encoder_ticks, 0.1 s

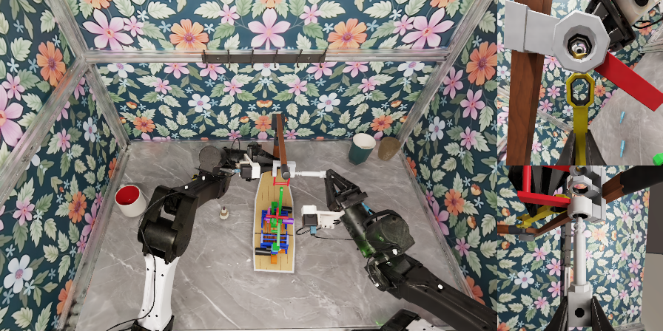R joints 34 56 29 41 9 -99, 310 -131 336, 89 41 22, -26 3 97, 21. L joints -20 125 86 80 81 15, 388 -21 291, -23 -97 9, -57 6 -82, 11. Camera -107 72 900, 63 -1 -78, -1 -100 0
2434,2685,2377,2513,2149,916,21,1821,3468,3026,2961,2964,2216,11

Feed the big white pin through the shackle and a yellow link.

2455,2708,2378,2540,2171,916,10,1818,3431,2992,2917,2954,2261,0
